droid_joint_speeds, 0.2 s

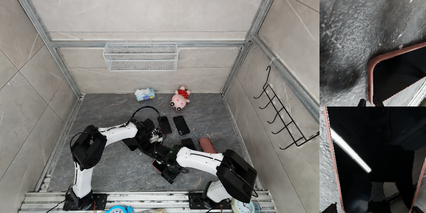R joints 55 84 45 -53 0 4, 123 -132 29, -3 -2 -100, 77 -64 -1, 71. L joints -43 117 81 -51 33 -3, 219 -21 36, -35 -41 -84, -54 -64 54, 12. Camera -117 -57 888, 64 -1 -77, -1 -100 0

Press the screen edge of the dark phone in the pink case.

[0.00, 0.00, 0.00, 0.00, 0.00, 0.00, 0.22, 0.00, 0.00, 0.00, 0.00, 0.00, 0.00, 0.88]
